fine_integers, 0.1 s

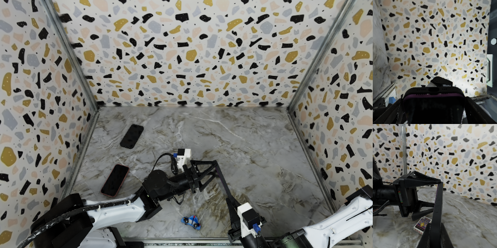R 80 -76 293, 92 38 2, 38 -92 13, 10. L 192 -33 273, 34 -93 15, -7 14 99, 74. Camera -138 62 889, 65 -1 -76, 0 -100 1
8042,-7636,29320,-20054,-5341,-20983,992,19208,-3326,27328,14044,2347,2990,7383

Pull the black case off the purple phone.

6231,-5834,29035,-19673,-5639,-19949,0,19811,-4772,28115,14056,2217,2974,6356
